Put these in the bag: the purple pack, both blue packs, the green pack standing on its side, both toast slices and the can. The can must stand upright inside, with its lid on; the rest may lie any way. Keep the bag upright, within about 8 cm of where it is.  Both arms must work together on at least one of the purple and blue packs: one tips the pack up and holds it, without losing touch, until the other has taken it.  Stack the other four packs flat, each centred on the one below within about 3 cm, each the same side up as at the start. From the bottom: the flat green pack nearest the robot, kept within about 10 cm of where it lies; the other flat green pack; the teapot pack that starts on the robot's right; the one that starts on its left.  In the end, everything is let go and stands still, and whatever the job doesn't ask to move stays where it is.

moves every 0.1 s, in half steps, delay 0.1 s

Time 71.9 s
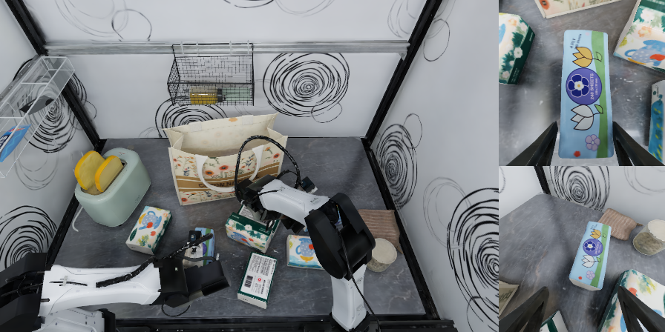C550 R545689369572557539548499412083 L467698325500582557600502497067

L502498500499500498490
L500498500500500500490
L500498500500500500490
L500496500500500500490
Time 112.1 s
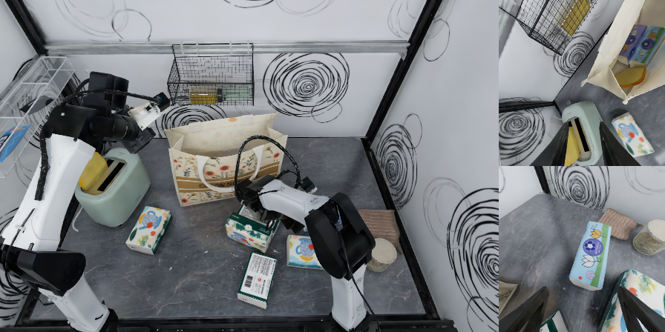C550 R545689369572557539548499412084 L431629389509573568568545442044

L425496476497474479500
L425500476497472479500
L426504474497472479500
L429502477497474479500
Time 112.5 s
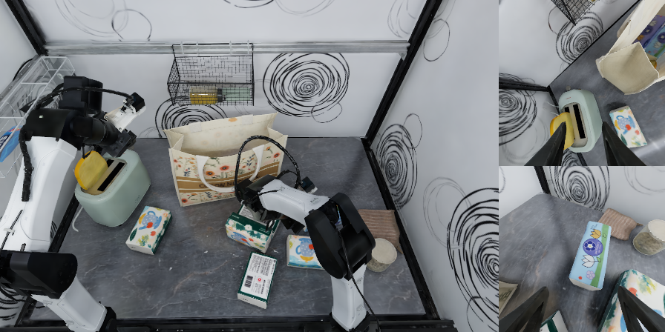C550 R545689369572557539548499412084 L417633387505577564580535451047

L427504477497474479500
L429504477497474479500
L433510478496474481500
L433512478496472481500
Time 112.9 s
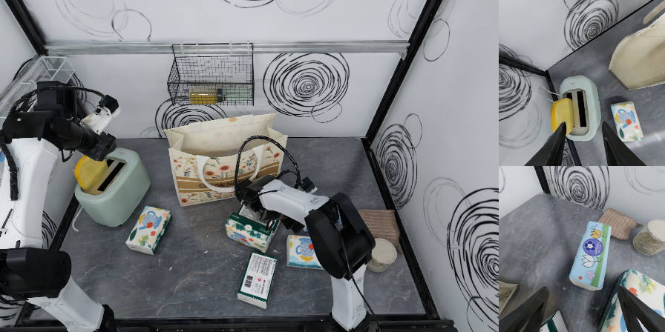C550 R545689369572557539548499412084 L403637385502580560590525463047

L433516480496472481500
L437516481496474481500
L438522485496472481500
L445526491494474480500
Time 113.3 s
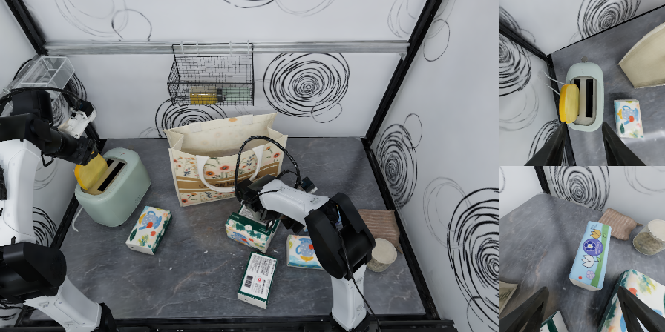C550 R545689369572557539548499412084 L392640383500582558596517476047

L452532495494476482500
L466526498495482485500
L477524501495486486500
L483520504496486489500
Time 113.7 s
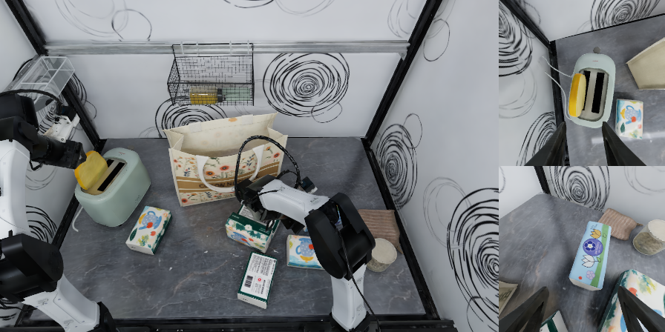C550 R545689369572557539548499412084 L384644381500584554599508487047

L483522504496488489500
L485518503498488491500
L485514503500490492500
L489514504499490494500
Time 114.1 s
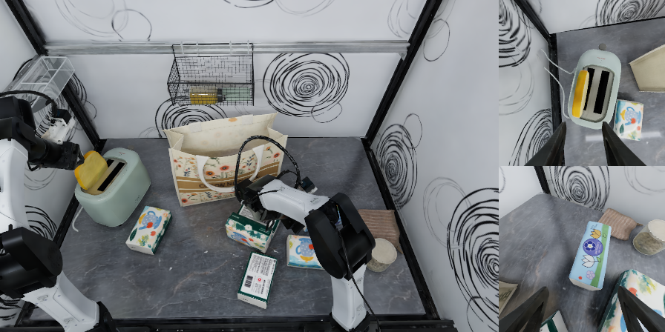C550 R545689369572557539548499412084 L381648382501586552600503493047

L488514505499490494500
L488514505499490494500
L488512505501492494500
L491508504501494496500
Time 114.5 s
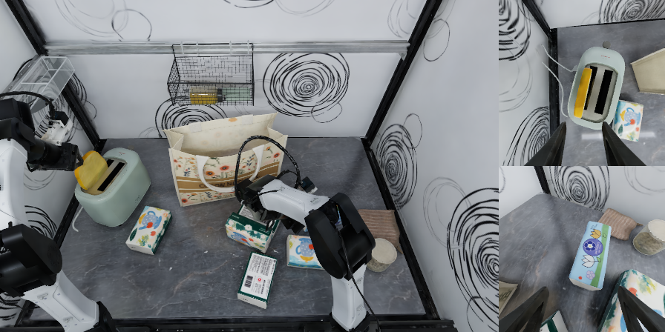C550 R545689369572557539548499412084 L379650382501587550600500497047

L495504505
L498500508
L499498506
L499496506
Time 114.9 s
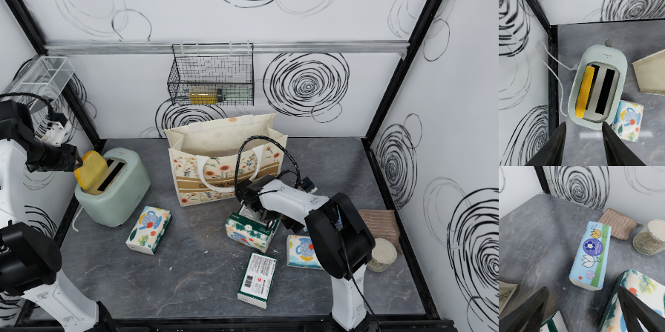C550 R545689369572557539548499412084 L379651381502587549600499499047

L499496506
L499496506
L499496506
L500498502
hold
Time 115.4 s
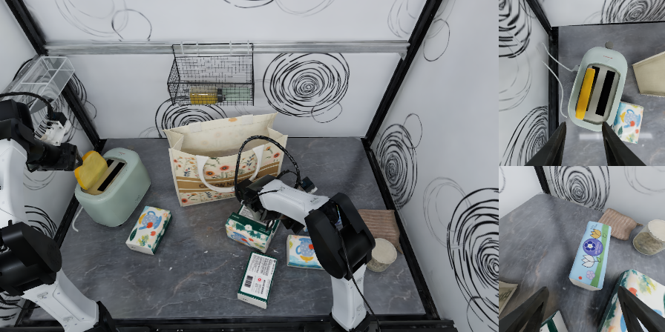C550 R545689369572557539548499412084 L379651382501587550600499499047

hold
hold
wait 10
L500520508
L502544519
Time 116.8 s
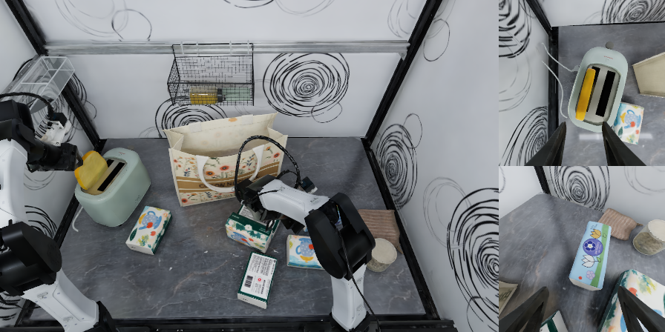C550 R545689369572557539548499412084 L379651382501587550600499499047

L502558525
L500556533
L499548539507502504500
L500548543509502504500
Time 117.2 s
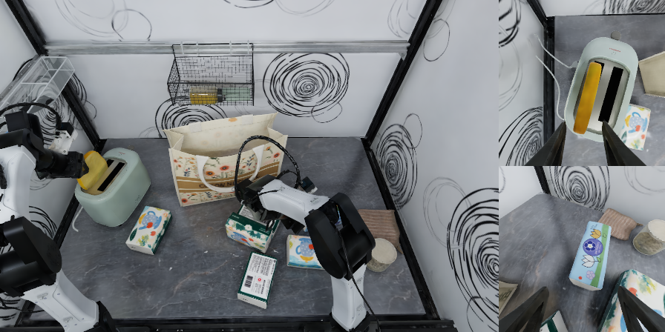C550 R545689369572557539548499412084 L378662383503588548600497500047

L500532535507502504500
L500516527505500503500
L499504520
L503506515
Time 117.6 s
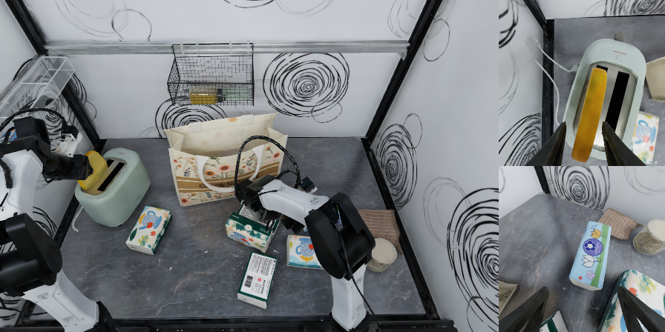C550 R545689369572557539548499412084 L378666387502586551600498500047

L504508511500500502495
L504510509498502501495
L503510507498500501490
L497510503498500501490
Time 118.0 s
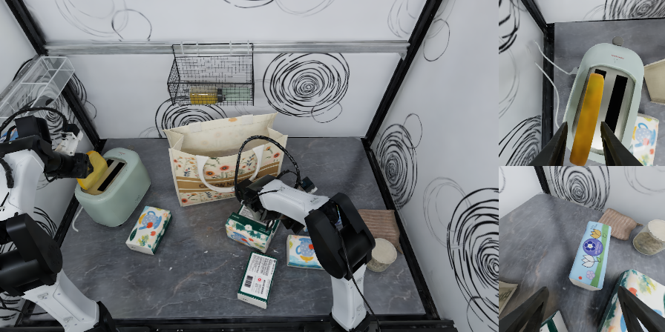C550 R545689369572557539548499412084 L379665388502586552600499499040

L497510503498500501490
L498506501498500500490
L498504501498500500490
L500500500500500500490
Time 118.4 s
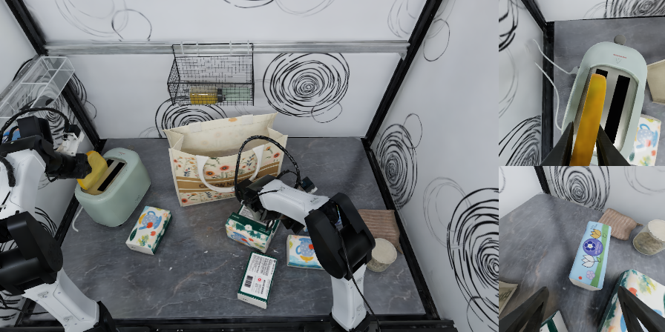C550 R545689369572557539548499412084 L379667388501586551600499499027

L500498500500500500490
L500494500500500500490
L500494500500500500491
L500496500500500500493
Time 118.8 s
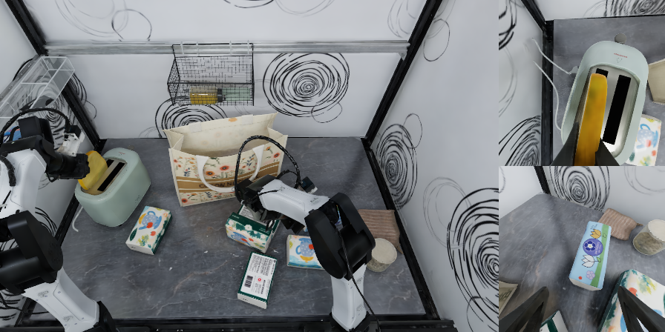C550 R545689369572557539548499412084 L379667388502586550600499498015

L498496500500498500495
L496496501502496500494
L495496503502496500495
L496496501502496500495
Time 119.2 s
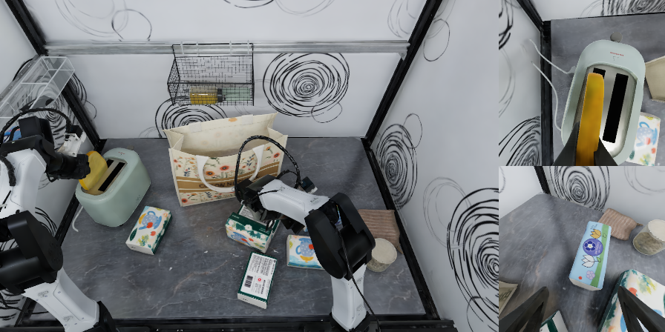C550 R545689369572557539548499412084 L379667388503587550600498497013

L493472503502494500505
L493450503
L493422503
L495398503506498501500
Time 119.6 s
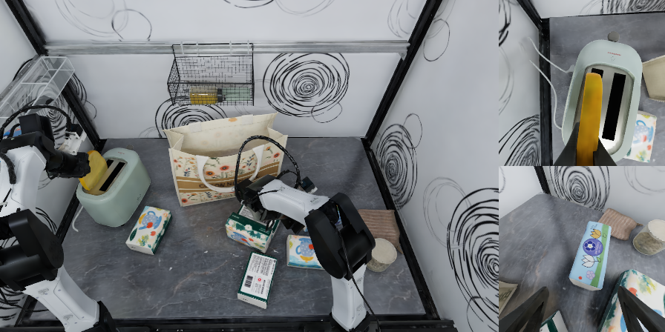C550 R545689369572557539548499412084 L380665388504588548600497497012

L500376502511500505500
L504370499513504507500
L525384498517516516500
L554412490513528522505
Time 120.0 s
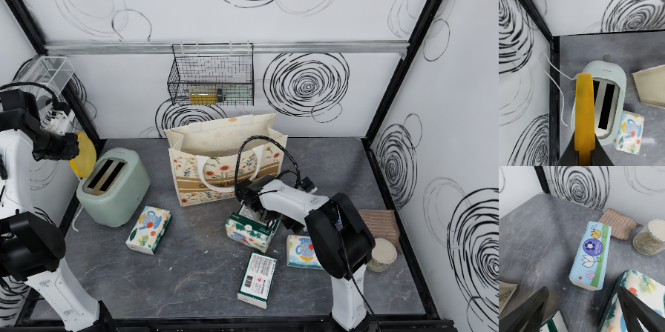C550 R545689369572557539548499412084 L378645391499584555600502499009

L584454485503540523500
L602450485506546528500
L598434484513546530500
L590428482517542531500
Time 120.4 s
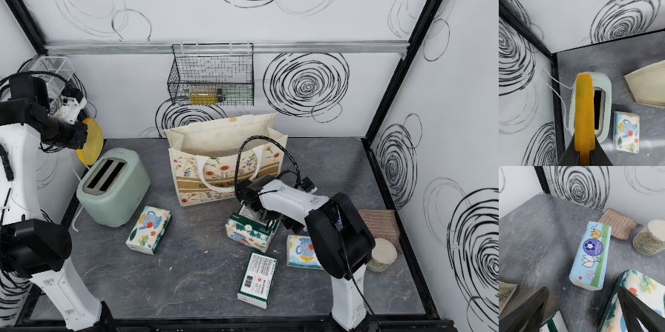C550 R545689369572557539548499412084 L392636393500581559598513483008

L573436480518536527500
L570442484516534526500
L573446488516534526500
L570450492516534526500
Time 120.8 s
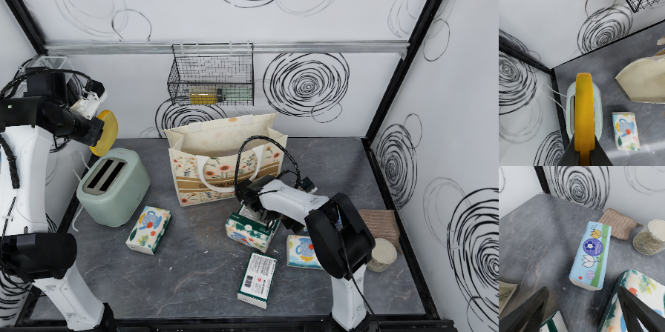C550 R545689369572557539548499412084 L403629392501577564593523472008

L574450491518536527500
L574446491520536527500
L570444490523534526500
L576442491523534526500
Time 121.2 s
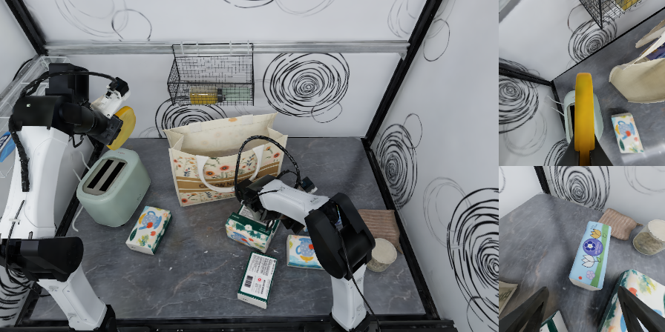C550 R545689369572557539548499412084 L416626393503574567585533460008

L576444491523534526500
L572448492523532526500
L575458497521534525500
L579466498518534527500
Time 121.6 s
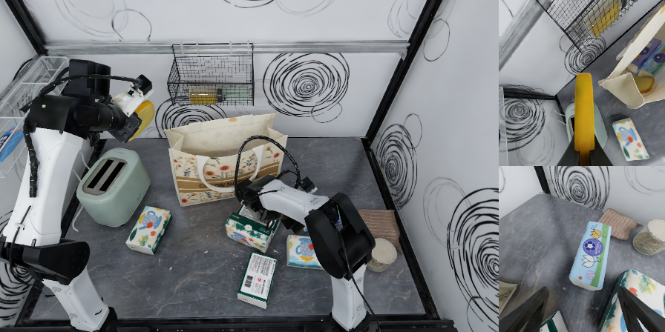C550 R545689369572557539548499412084 L430620392507568573574545450008

L576468500519534525500
L581476505519534525500
L582490509516534526500
L580496511514532528500
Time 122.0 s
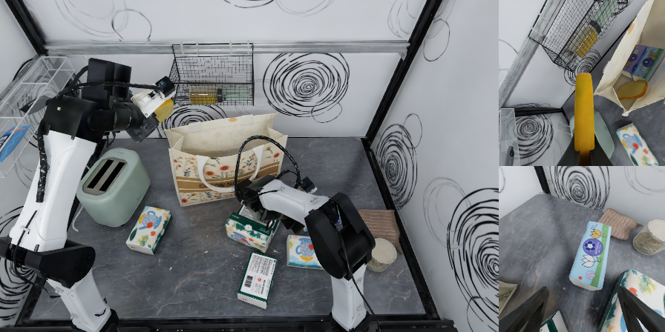C550 R545689369572557539548499412084 L442615391512563577563555445008

L586498512514534528500
L587498512516534528500
L580498511516532526500
L578500510516534526500
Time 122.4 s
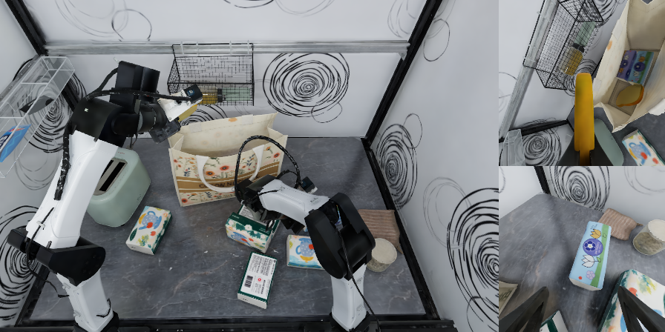C550 R545689369572557539548499412084 L456616392517561578549563440008

L571500511514532526500
L567500512514530526500
L553502510511526521500
L543506508509524521500
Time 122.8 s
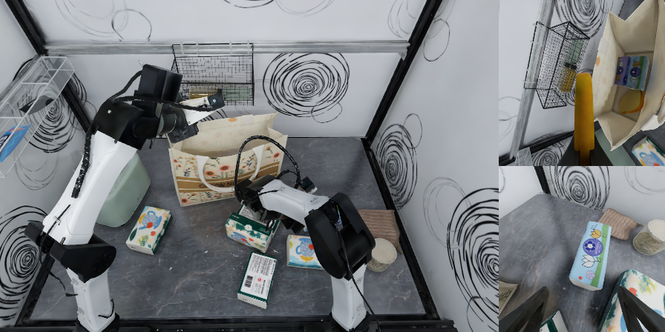C550 R545689369572557539548499412084 L468617393522559578533571437008

L533506510510522519500
L533504510508522518500
L533506508507520516500
L531510507505520515500
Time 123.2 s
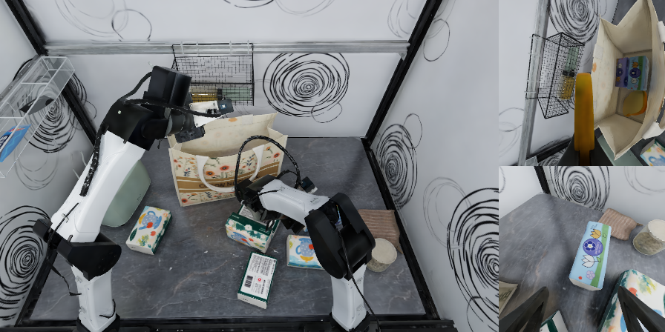C550 R545689369572557539548499412084 L471617394524557578526574438008

L528516505502518517500
L526512502505518515500
L526512502505518515500
L520512501503516515500
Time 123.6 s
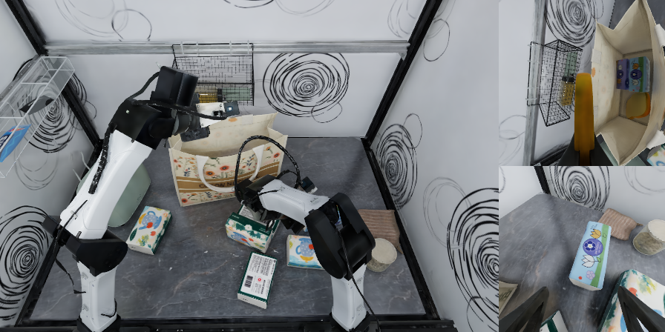C550 R545689369572557539548499412084 L474619395525558578520575437008

L516510502501514513500
L512510503502512511500
L511510498500512510500
L509510496500510508500
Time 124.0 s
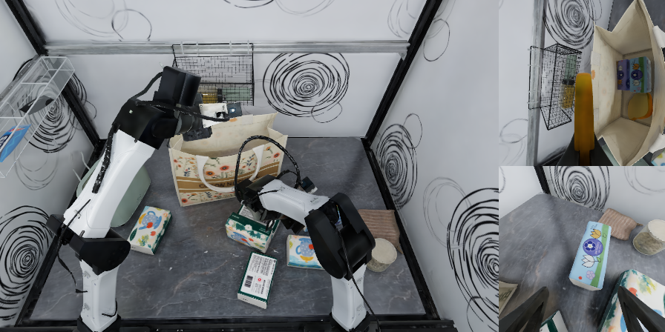C550 R545689369572557539548499412084 L475619396525557578518576438008

L509510496500510508500
L507510496500508508500
L505504497501506504500
L503496497
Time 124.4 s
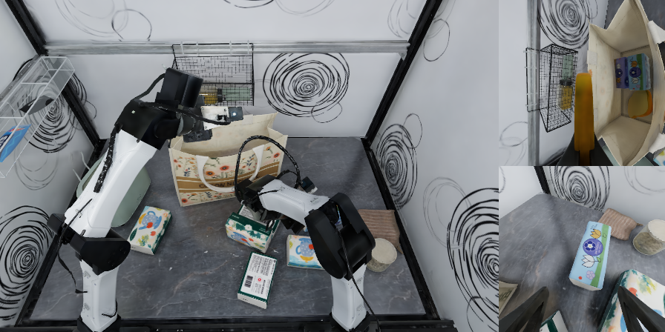C550 R545689369572557539548499412084 L475621395525559577514576437008

L502492499
L500488498
L500488498
L499490496
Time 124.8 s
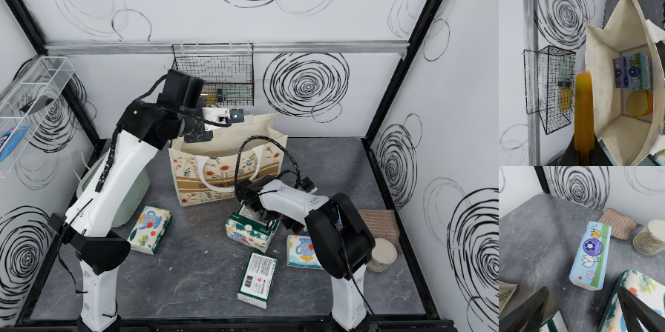C550 R545689369572557539548499412084 L476622396525559576512576437008

L497490495
L497490495
L497490495
L499494498
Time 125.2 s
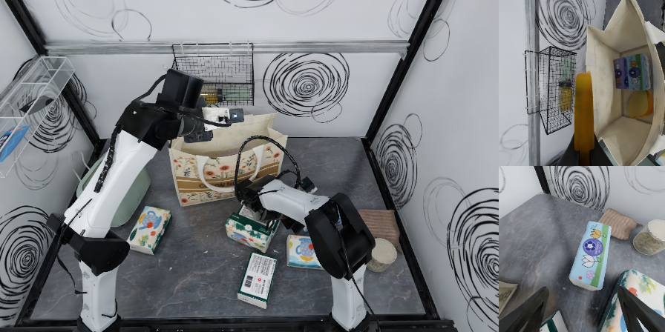C550 R545689369572557539548499412084 L476621395526559577512577437008

L499496498
hold
hold
hold
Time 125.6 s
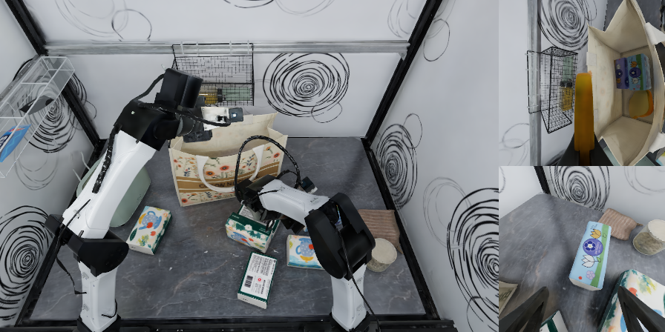C550 R545689369572557539548499412084 L476620395526558577513577438008

hold
L501504502
L501504502
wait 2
L502532509490498500500
L502562517480496499500
L504578519475496500500
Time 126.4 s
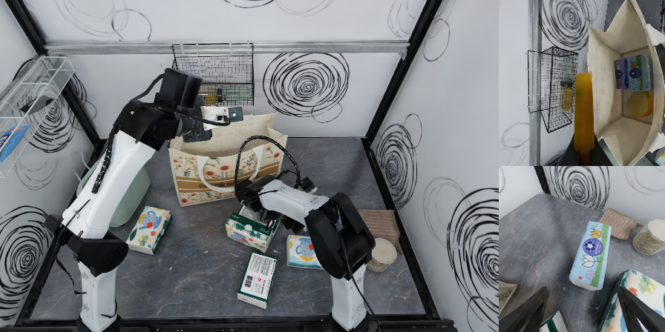C550 R545689369572557539548499412084 L476620395527558577515576437008

L504606528467498500500
L498624534463498501500
L494622534463498501500
L492620535463502499500
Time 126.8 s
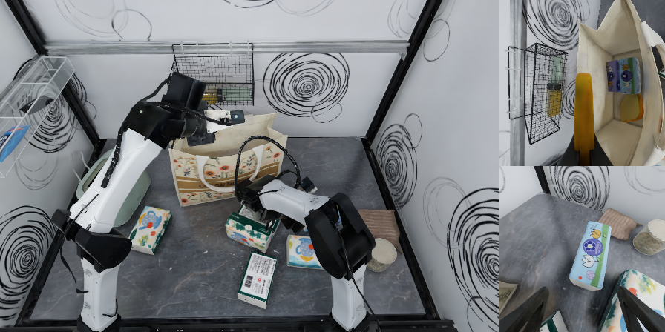C550 R545689369572557539548499412084 L477629398528565571516569430008

L490616535464506498500
L488608532466508498500
L483614535465506500500
L484616533467506502500
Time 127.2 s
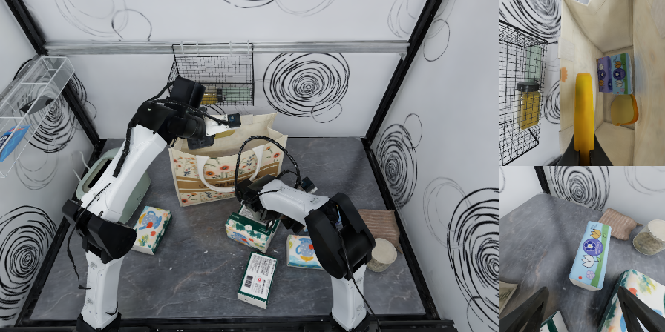C550 R545689369572557539548499412084 L475642403530573561518558421008

L485602527470506503500
L477600519474500514500
L470600513478496526500
L474580506482496524500
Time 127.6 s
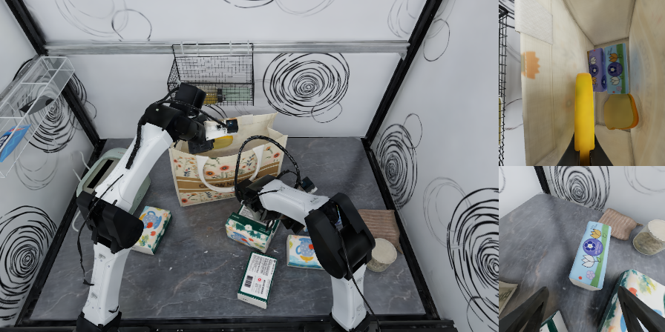C550 R545689369572557539548499412084 L473655408529581552517549414008

L464584504484492533500
L456588502484490541500
L452598501480488541500
L455606500477488536500
